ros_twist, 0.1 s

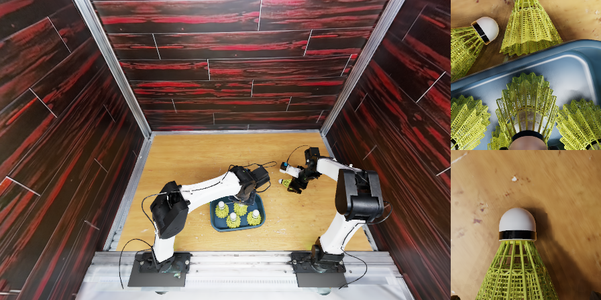R 350 -283 37, 17 28 -95, 85 -52 0, 86. L 226 -11 117, 19 -2 -98, -22 -97 -2, 24. Camera -118 45 884, 63 2 -77, 0 -100 -2

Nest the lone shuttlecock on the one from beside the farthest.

right_twist: {linear: {x: 0.000, y: 0.000, z: 0.000}, angular: {x: 0.00, y: 0.00, z: 0.00}}
right_gripper: {position: 0.081}
left_twist: {linear: {x: 0.000, y: 0.001, z: 0.008}, angular: {x: 0.00, y: 0.00, z: 0.00}}
left_gripper: {position: 0.018}
